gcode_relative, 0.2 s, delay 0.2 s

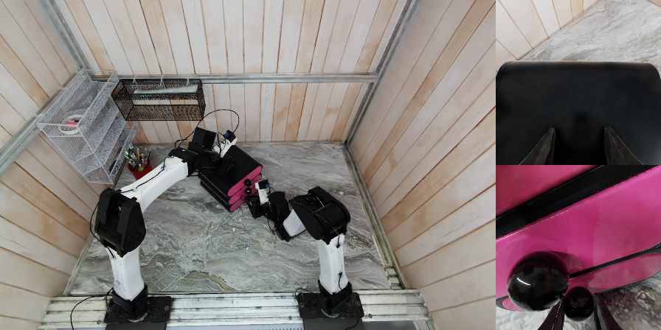R 388 -58 40, 69 64 -34, 54 -76 -36, 31. L 467 21 198, 52 -50 -69, -70 -71 -1, 47. Camera -123 -49 880, 64 0 -77, -2 -100 -1

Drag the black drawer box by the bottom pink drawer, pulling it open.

T1 G91 G1 X-19.7 Y-19.5 Z-0.5 A-1.7 B1.9 C1.0 S26.7
T2 G91 G1 X0.0 Y0.0 Z0.0 A0.0 B0.2 C-0.1 S46.7
